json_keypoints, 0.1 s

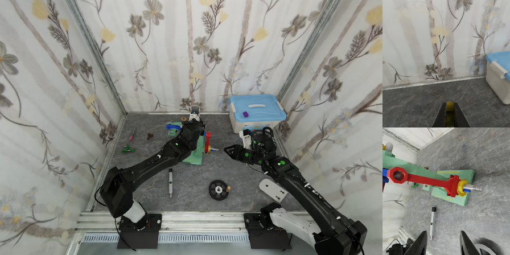R 261 -124 240, 55 64 -54, 15 -71 -69, 38. L 398 38 328, 97 -14 -17, -15 -99 -4, 10. Camera -126 60 897, 63 0 -78, 0 -100 0
{"right": {"points": [195.7, -200.5, 305.4, 257.1, -103.5, 260.1, 265.6, -144.9, 220.2]}, "left": {"points": [281.0, 55.6, 348.8, 395.6, 23.6, 327.6, 400.2, 52.8, 328.8]}}

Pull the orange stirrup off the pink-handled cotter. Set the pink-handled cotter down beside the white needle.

{"right": {"points": [195.5, -200.4, 305.6, 256.8, -103.1, 260.4, 265.4, -145.0, 220.1]}, "left": {"points": [281.4, 55.9, 345.8, 396.6, 28.4, 324.2, 399.8, 48.1, 325.1]}}
